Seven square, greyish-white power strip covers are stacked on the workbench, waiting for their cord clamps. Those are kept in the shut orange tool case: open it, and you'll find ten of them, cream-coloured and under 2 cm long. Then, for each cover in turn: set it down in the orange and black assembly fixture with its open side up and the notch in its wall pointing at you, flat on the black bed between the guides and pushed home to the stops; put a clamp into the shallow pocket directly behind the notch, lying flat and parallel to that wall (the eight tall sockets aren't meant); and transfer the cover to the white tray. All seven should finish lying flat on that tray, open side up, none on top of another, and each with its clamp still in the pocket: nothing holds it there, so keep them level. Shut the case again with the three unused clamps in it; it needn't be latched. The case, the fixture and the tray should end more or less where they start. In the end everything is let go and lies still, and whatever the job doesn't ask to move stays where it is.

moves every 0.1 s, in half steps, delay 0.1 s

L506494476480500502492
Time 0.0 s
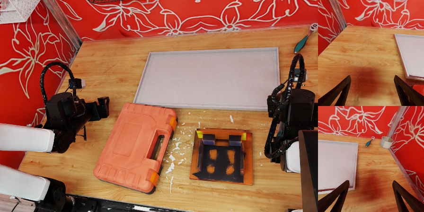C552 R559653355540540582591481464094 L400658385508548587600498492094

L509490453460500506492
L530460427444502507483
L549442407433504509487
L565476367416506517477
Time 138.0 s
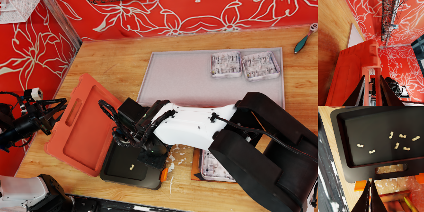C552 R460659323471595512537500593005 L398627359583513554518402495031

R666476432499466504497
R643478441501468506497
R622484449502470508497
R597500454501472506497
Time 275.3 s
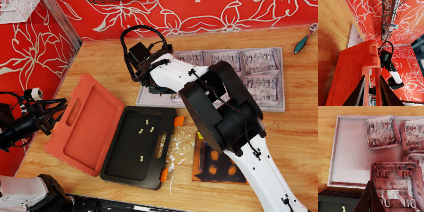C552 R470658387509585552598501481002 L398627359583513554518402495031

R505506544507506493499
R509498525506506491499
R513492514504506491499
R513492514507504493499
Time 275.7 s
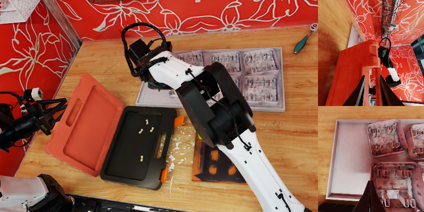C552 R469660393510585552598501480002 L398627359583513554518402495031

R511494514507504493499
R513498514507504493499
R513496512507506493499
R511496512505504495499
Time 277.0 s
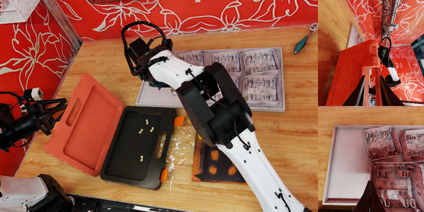C552 R471659395514582555598498478002 L398627359583513554518402495031

R497524505501500504499
R499532504
R500540500
R503544495
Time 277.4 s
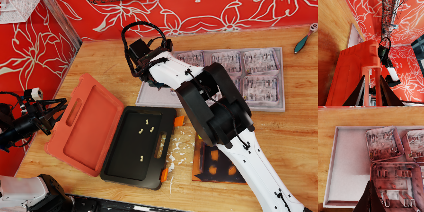C552 R470661396513582556598500478002 L398627359583513554518402495031

R503544493494500499499
R504538491494500499499
R506532491494500499499
R506524491
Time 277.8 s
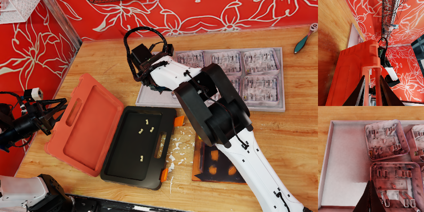C552 R470665396513582556598499478002 L398627359583513554518402495031

R504520491
R505516493
R505514493
R504516491
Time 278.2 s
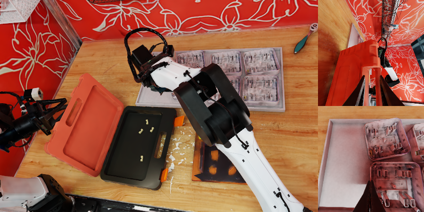C552 R470666395513582556598499478002 L398627359583513554518402495031

R504516491
R505514493
R503508495
R500504498
R499504496
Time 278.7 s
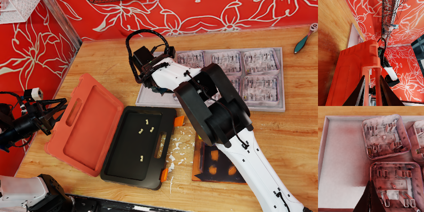C552 R471668395514583555597499478002 L398627359583513554518402495031

R497504496
hold
hold
hold
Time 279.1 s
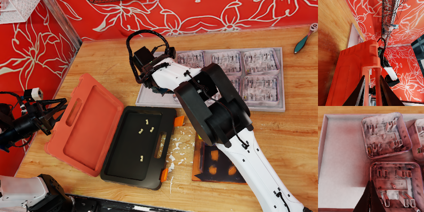C552 R471668395513583554597499478002 L398627359583513554518402495031

R500500498500500498515
R500498500500500498515
R502498500500500498515
R502498500500500498505
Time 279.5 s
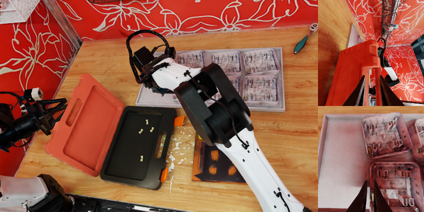C552 R471668395513583554597499478016 L398627359583513554518402495031

R504496497
R503492495498500498500
R505484495
R505476495
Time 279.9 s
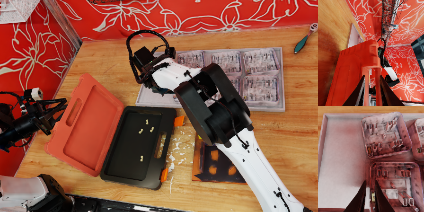C552 R471668394514583553597498478019 L398627359583513554518402495031

R502462498498500498500
R500450500
R500442500
R503446495
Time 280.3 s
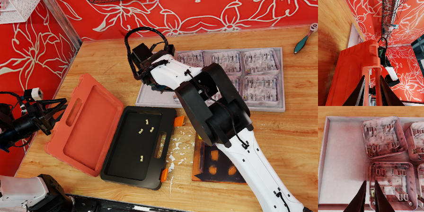C552 R471664395514584553597498478019 L398627359583513554518402495031

R506440489
R506428491498498502500
R533424473497498505500
R560420453494496509500
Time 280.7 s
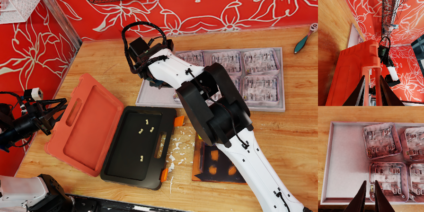C552 R471660394515585551597496478019 L398627359583513554518402495031

R594416430490498510500
R607410424490498510500
R611422421490496512500
R609442413488494511500
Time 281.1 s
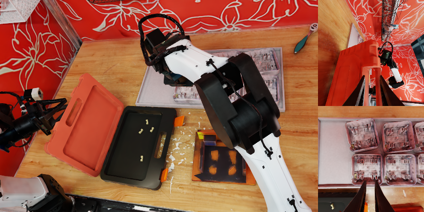C552 R487652383514589544597497476019 L398627359583513554518402495031

R617470401484492509500
R622484396482492510500
R627492391480492510500
R626492394482490512500
